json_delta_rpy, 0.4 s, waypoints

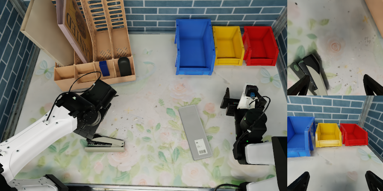R 365 -329 109, 97 -15 -18, -14 -99 8, 88. L 254 198 105, 30 16 -94, 88 -42 21, 88. Camera -26 -11 837, 45 5 -89, 3 -100 -4

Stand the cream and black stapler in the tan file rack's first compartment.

{"right": {"position": {"x": 0.1, "y": 0.1, "z": 0.2}}, "left": {"position": {"x": -51.8, "y": 14.2, "z": -13.1}, "rotation": {"roll": -7.5, "pitch": 12.9, "yaw": 9.7}}}
